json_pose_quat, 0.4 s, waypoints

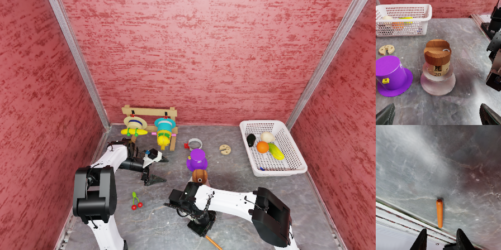R 120 -10 57, -20 -25 -95, 78 -63 0, 28. L 322 166 171, 0 -94 -35, -100 0 0, 88. Camera -97 72 888, 69 0 -72, 1 -100 2
{"right": {"position": [0.120, -0.010, 0.057], "rotation": [0.071, 0.889, 0.427, -0.149], "gripper": 0.028}, "left": {"position": [0.322, 0.166, 0.171], "rotation": [0.406, 0.579, -0.581, 0.403], "gripper": 0.088}}

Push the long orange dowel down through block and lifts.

{"right": {"position": [0.117, -0.013, 0.015], "rotation": [0.066, 0.889, 0.430, -0.140]}}
